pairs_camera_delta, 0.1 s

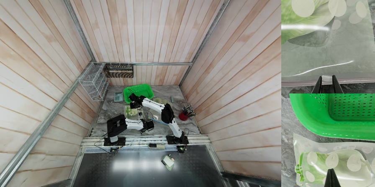R -90 154 893, -38 40 83, 90 -4 43, 0. L -17 307 867, -21 1 98, 98 -3 21, 15. Camera 886, 0 -63 -77

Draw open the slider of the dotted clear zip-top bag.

R: position x=+3 y=+7 z=+4 rotation rx=-0.9 ry=+0.7 rz=-0.5 | L: position x=+19 y=-3 z=+3 rotation rx=+0.1 ry=+1.4 rz=-0.6 grip=-3
